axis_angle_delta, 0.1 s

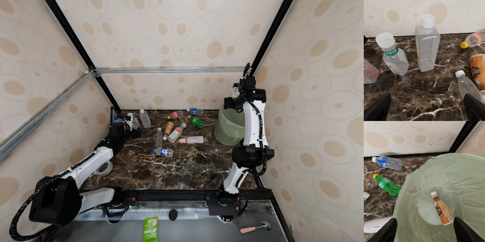R 457 -379 334, 61 -10 -78, -10 -99 5, 75. L 396 264 178, 86 -9 -50, -11 -99 0, 94. Camera -59 -59 799, 64 -1 -77, -1 -100 1

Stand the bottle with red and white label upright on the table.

right position: 1.6 2.6 2.5; rotation: 0.31 -0.88 -0.37 8.1; gripper: 6.8
left position: 0.0 0.0 0.0; rotation: 0.32 -0.17 -0.93 0.1; gripper: 9.5
